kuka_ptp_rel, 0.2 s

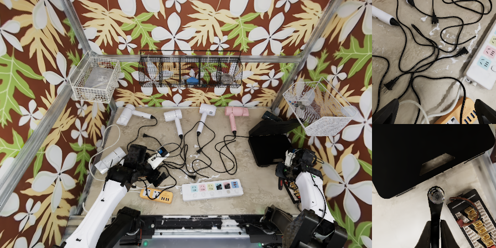R joints -30 60 38 -41 -3 -7, 218 -415 85, 39 -17 -90, -38 -93 1, 14. L joints -17 51 43 -48 21 26, 210 181 155, 39 -48 -78, -77 -64 1, 95. Camera -108 68 887, 62 -1 -78, -1 -100 0

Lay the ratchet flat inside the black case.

R: PTP_REL {A1 -0.12, A2 -0.06, A3 0.08, A4 -0.07, A5 -0.04, A6 -0.08}
R: GRIP(0.0)
L: GRIP(95.6)
